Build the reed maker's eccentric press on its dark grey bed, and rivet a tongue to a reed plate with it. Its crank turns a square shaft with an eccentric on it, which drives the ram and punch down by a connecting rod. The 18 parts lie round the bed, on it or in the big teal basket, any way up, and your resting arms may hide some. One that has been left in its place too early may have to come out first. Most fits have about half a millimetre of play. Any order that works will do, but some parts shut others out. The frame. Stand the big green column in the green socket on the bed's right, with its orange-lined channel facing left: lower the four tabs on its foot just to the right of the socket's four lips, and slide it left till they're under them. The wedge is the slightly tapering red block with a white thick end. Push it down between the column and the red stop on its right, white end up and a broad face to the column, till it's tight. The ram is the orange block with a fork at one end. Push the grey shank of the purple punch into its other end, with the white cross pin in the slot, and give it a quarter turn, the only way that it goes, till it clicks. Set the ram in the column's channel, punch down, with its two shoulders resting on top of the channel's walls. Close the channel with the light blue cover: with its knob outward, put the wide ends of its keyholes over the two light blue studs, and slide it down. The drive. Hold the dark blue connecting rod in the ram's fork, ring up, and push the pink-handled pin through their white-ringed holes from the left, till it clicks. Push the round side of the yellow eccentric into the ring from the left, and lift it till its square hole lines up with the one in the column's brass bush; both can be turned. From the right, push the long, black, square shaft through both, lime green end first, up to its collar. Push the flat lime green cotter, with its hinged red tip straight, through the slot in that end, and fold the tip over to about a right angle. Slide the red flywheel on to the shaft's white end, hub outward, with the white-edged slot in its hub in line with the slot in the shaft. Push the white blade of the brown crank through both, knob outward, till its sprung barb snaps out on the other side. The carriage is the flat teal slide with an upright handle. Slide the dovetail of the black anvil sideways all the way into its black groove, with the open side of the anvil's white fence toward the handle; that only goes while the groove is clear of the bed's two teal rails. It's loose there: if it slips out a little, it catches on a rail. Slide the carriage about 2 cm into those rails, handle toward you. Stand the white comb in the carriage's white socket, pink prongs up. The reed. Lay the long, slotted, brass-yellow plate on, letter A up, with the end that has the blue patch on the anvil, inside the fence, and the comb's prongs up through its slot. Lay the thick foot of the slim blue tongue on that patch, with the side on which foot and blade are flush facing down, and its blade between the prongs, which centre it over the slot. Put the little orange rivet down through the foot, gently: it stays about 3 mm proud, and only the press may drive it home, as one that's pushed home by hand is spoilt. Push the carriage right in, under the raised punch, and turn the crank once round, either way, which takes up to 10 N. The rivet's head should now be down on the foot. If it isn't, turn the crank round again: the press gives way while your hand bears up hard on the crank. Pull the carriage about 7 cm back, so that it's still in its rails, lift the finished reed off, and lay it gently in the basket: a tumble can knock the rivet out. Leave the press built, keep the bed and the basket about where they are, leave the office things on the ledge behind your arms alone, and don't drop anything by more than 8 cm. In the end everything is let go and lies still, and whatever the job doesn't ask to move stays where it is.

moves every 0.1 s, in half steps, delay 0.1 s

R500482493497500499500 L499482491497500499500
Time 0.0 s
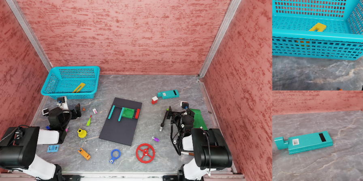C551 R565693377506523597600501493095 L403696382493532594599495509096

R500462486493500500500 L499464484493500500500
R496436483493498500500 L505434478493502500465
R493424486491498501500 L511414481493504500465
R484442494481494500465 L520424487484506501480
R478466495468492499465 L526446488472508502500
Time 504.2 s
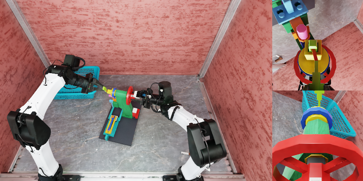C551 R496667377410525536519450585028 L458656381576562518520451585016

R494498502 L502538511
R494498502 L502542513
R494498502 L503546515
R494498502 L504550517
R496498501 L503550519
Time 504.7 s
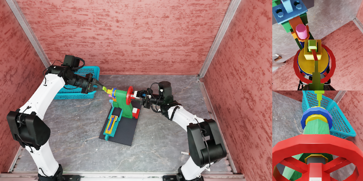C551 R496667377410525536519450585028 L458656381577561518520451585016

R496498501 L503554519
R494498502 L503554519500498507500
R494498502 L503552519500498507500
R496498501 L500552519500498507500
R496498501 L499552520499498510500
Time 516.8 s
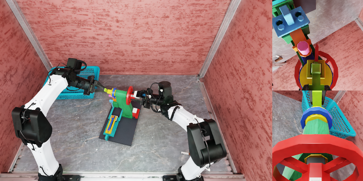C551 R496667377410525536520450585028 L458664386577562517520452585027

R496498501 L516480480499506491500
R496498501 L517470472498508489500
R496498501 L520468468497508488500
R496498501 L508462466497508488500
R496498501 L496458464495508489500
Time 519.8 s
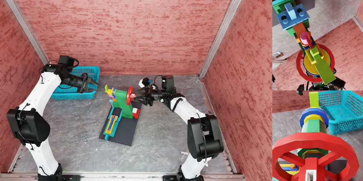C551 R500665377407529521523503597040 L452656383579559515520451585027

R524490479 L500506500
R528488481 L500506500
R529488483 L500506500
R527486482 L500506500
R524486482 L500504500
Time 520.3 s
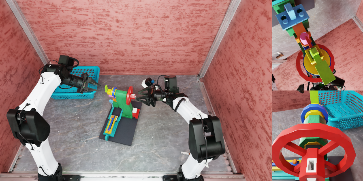C551 R504665376407530520522504597040 L452657383579559515520451585027

R518484483
R514484486
R510484486
R509484489
R509482489
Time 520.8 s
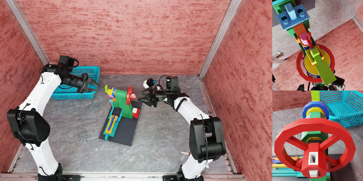C551 R505665376407530520522504597040 L452657383579559515520451585027

R509482489
R506484491
R503492493
hold
R502506499
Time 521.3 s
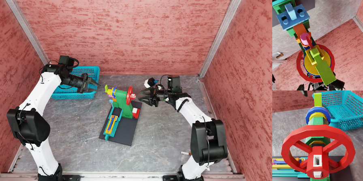C551 R506662374406529520522502598040 L452657383579559515520451585027

R501506502
R501506502
R500504500
R500504500
R500504500
R500504500
R500504500
R500504500
R500504500
R500504500
R515510490487512502530 L493512504513506491474
R528514481474524505530 L487524509524514482474
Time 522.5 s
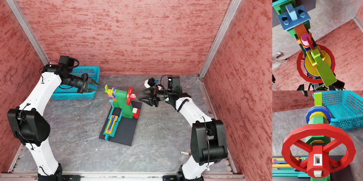C551 R506663374407529520522503597054 L452658383579559515520451585011

R542516472466534506516 L483534511535520472490
R546506475466538506500 L484522515548524464500
R548504478466540506500 L493510522556524461500
R547512481464542507500 L504504524560526460500
R547520481461544506500 L519498526558528461500
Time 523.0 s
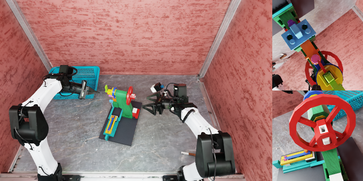C551 R515667366410532531540527588069 L450669384589544514520436575000

R547522481461544506500 L529502526556528461500
R549520480463544505500 L531504525548524464500
R552520480463544505500 L532504520543522467500
R551524479458544506500 L534494516535518472500
R551528476457544507500 L537488509531516477500
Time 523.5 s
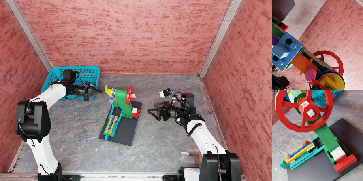C551 R523670359418536544557547567069 L454674390596526513514418556000

R550534474456542505500 L538486503522514483500
R551536471454542506500 L534488501516510487500
R551536469454542506500 L529490500511508491500
R552538466454542506500 L526494495506506491500
R552538466454542506500 L516496495504504492500
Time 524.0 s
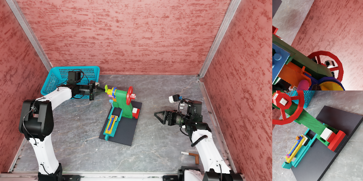C551 R533674353428544553567564538069 L461673391597520510513414549000

R552540466453542505500 L508498494506504494500
R551542464453542505500 L502494496506504494500
R551542461453542505500 L501492497507504496500
R550542460453540505500 L499494496507504496500
R549542458453540505500 L499496496505504497500
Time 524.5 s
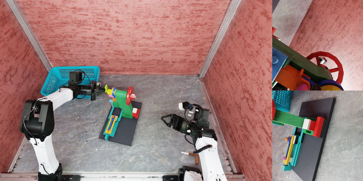C551 R542679347439555557568573503069 L462673391598519510512414549000

R549542458453540505500 L499496496505504497500
R548538456456540505500 L499498496
R551536457456540505500 L499500496
R550532455456538505500
R548532456454538504500
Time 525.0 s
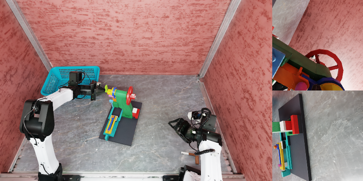C551 R551685339449567555560573467069 L462673390598517509511413548000

R546526457454536504500
R547522459456536503500
R552522459457536504500
R551522457457536504500
R550524455456536505500
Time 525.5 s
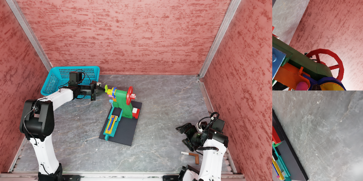C551 R560691332458577548544564437069 L463673390598517509511412547000

R547522455454534504500
R547522455454534504500
R546520453453534505500
R547520452453534505500
R546520450454534506500
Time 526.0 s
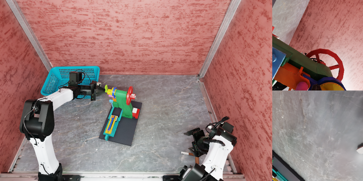C551 R570695325464586537524547415069 L463673390598517509511412547000

R548522449454534506500
R544522447452534508500
R544520447451534506500
R530512459462524504500
R527510461464522504500
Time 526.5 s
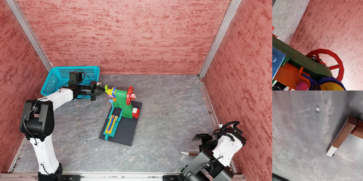C551 R578699318466591524502527404069 L463673390598517509511412547000

R525508462467520505500
R525510462466522506500
R517506467472516504500
R513504470474512505500
R512502471477510505500
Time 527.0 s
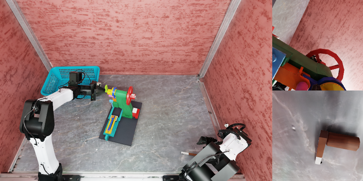C551 R583702315467593517490515402069 L463673390598517509511412547000

R512502471476510507500
R510502472476510507500
R510502472476510507500
R510502472476512507500
R505500475480508506500
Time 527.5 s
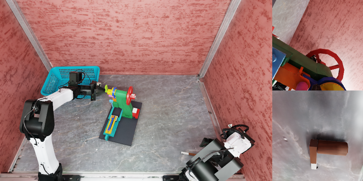C551 R586703312466593513483507402069 L463673390598517509511412547000

R500498478483504504500
R497496481486502504500
R498496482486500504500
R496494483488500503500
R496494483488500503500
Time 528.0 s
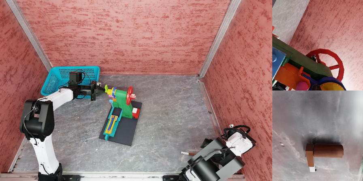C551 R586703311467594511481505402069 L463673390598517508511413547000

R496496486489500505500
R495498489492500506500
R496500493
R498500497
hold
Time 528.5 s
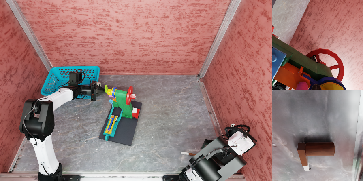C551 R586703310464593506481499402069 L463673390598517508511413547000

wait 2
R501514502 L493500497
R502528503503500498500 L488500496500498500500
R501540504 L487500492
R498550504 L488498489502498499500
R496550505 L488492489
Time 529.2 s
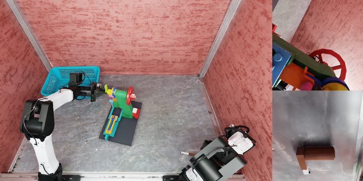C551 R586706309464593506481499402069 L462675389598518508511414550000

R497546507 L489484491508498497500
R496542508 L491474494511498498500
R496540508 L494470494512500497500
R493534507 L494468494513500498500
R493530507 L493472493511500498500
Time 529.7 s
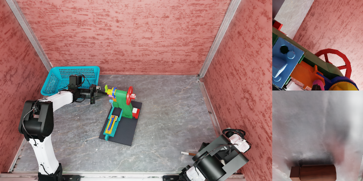C551 R585713309465593506479499402069 L461677387598518509511415552000

R491524508 L492472491511500498500
R490524507 L492474491511500498500
R487522506 L491472489511500498500
R487520506 L492470488511500498500
R490516507504498502487 L492468488511500498500
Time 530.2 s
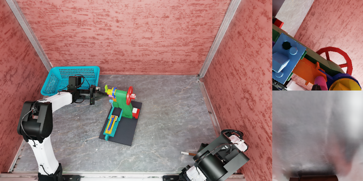C551 R585715309466594506479499402069 L461677385598518509511415552000

R490514507504498502487 L492468488512500497500
R489512505502498503492 L492466488512500497500
R489510505 L492466488511500498500
R489510505504498502460 L494464492511500498500
R491508504504498502460 L494466492511500498500
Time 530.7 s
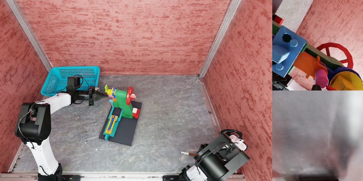C551 R585716310465594507480500402049 L461675384598518509511415551000

R494506502501498502460 L495470489509500499500
R494506502501498502460 L495472489506500498500
R494506502501498502460 L494470492506500498500
R496506501 L496468493506500498500
R496506501 L494468494506500498500
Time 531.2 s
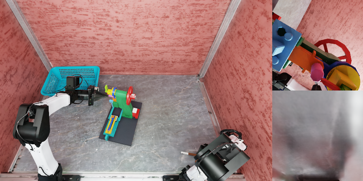C551 R585716310465593507480500402049 L460673383598518509511414550000

R496506501 L495468496506500498500
R494506502 L495468496506500498500
R496506501 L494470499508500497500
R496506501 L494470499509500499500
R496506501 L496470501509500499500
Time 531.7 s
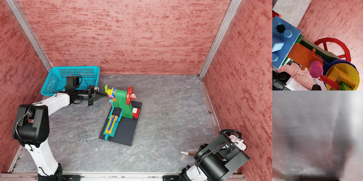C551 R585716310465593507480500402049 L460673382598518509511415551000

R496506501 L496470501509500499500
R496506501 L496472501509500499500
R496506501 L497478502509502499500
R494506502 L499486503506502498500
R496506501 L501494502
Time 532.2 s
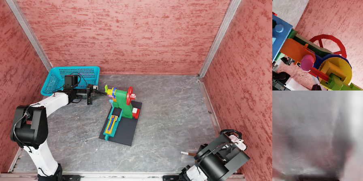C551 R585716310465593507480500402049 L460669382598517510511413548000

R496506501
R496506501
R496506501
R496506501
R496506501
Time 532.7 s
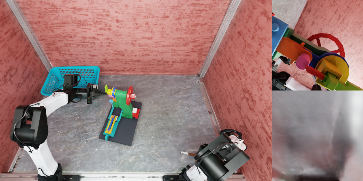C551 R585716310465593507480500402049 L460669382598517510510413548000

R496506501 L500504500
R496506501 L501504502
R496506501 L501504502
R496506501 L501504502
R496506501501500502514 L500512507
R496506501501500502507 L497518514
R496504501501500502506 L497528521
L496538527
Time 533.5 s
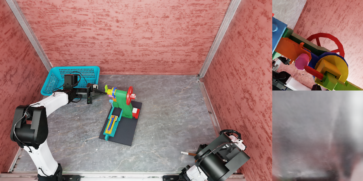C551 R583717310464593507480499402056 L460669383598516509510412547000

R502498503 L501532531
R501500504501498497500 L509520532
L513506534
R498502501 L515502538
L513504527
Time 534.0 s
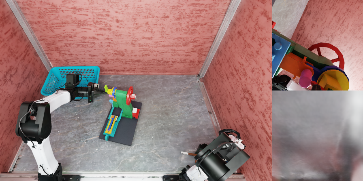C551 R583718311465593507481501402056 L460671388598516510510412546000

L514508517
L518514505494500502500
L518516502494500502500
R502498499500502500460 L516516499494500502500
R501498497500500500460 L511518495494498502500
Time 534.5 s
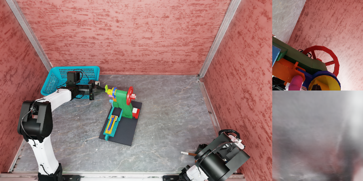C551 R583718311464593507481500402050 L461670390598515510509411545000

R501498497500500500460 L508520490492498503500
R501498497500500500460 L507522486492498503500
R501498497500500500460 L505520482493498504500
L502516482495498503500
L502510482
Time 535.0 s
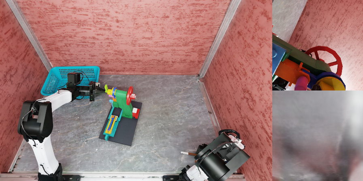C551 R583718311464593507481500402050 L461672389598515509509412547000

L500504481
L501500483
L499496484
L499496484
L498496482
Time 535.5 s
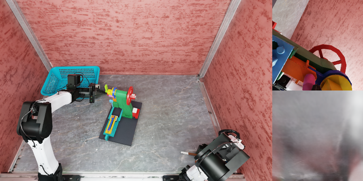C551 R583718311465593507481501402050 L461673387598516509510413548000

L500494481
L498492479
L498490479
L498488479
L501488480
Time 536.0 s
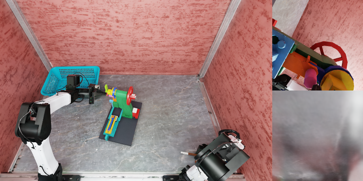C551 R583718310464593507481500402050 L461673385598516509510412547000

L501490480
L500490481
L500492481
L501490483
L500486486
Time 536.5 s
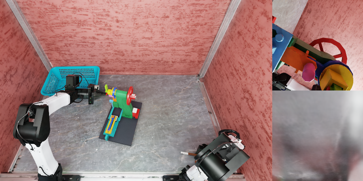C551 R583718310464593507482500402050 L461672383598516509510413548000

L501486487
L501488490
L501488490
L501488490
L501490490
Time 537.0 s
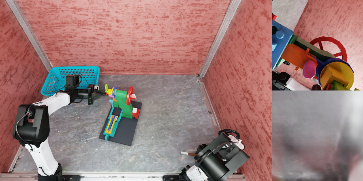C551 R583718310464593507482500402050 L461671383598516509510413548000

L500492493
L501494497
L500496500
hold
hold
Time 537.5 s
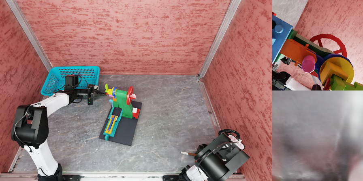C551 R583718310464593507482500402050 L460670382598517510510413548000

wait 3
R500476500 L498502501
R501450497498502501490 L496506501
R491428511503496493490 L491508501
R480420525506488484490 L487510502
R471434524504486485490 L484510501
R459442532508484483490 L479510504
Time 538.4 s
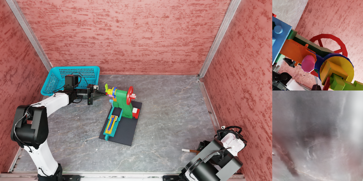C551 R581706313472595510488507401050 L460670382598517510511412546000

R456450539510482479490 L476510504494500499500
R467462534510488482490 L483508504494502499500
R470458539512488478490 L480506499494502499500
R470454546514488474490 L477508494496502501500
R474460544513488477490 L477510494493502500500
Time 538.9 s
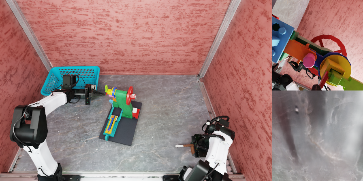C551 R572699319482598511506513401050 L456670382598518511512411544000

R475454550517490475490 L470502469499500506500
R475452553518492473490 L466494446504498509500
R476456551518490476490 L469494442504498509500
R479452555522492476490 L485494431505496516500
R481450558523492473490 L503502428505496518500
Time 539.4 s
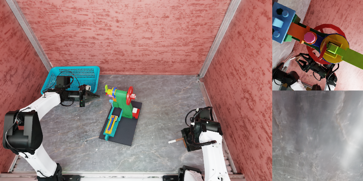C551 R564691325493598517522518404050 L451665374597521514515408536000

R476448561526490473490 L512508427503494522500
R470442568527488472490 L531498441507492522500
R470442570527490472490 L551492457510490522500
R472446566527490475490 L553498475508490519500
R470444568528490474490 L559498495508486516500
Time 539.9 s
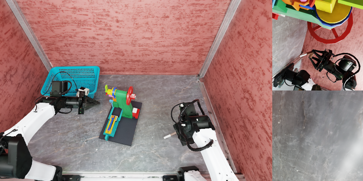C551 R556683332505596526540522411050 L458659359594530518525406524000

R467442570530488473490 L562500510510482515500
R465442571529488476490 L559504514509480513500
R463438575531488475490 L560508518511480509500
R459434575533486474490 L557514525513478508500
R460440570531486477490 L546520527510480508500
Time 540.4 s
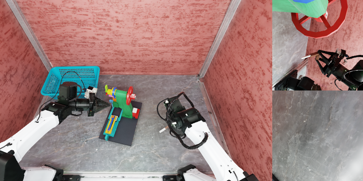C551 R548675339515592537556523420050 L471656356591534524531406515000

R458438571531486477490 L539520527509482506500
R456434572531484475490 L529518529508482504500
R459438568531484477490 L522520526505484504500
R454436569531482475490 L514518522501488502500
R453434570531480475490 L505518523499490503500
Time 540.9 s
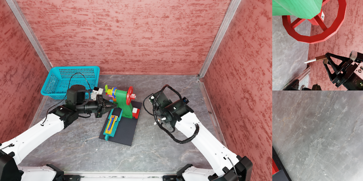C551 R540667348521585548569522431050 L478657356589534531532406511000

R452436565529482476490 L503518522497492502500
R449434567531480475490 L502518518497492502500
R447430569533478474490 L502518518497494502500
R449432565531480477490 L502518518497494502500
R445428570533480478490 L503518515
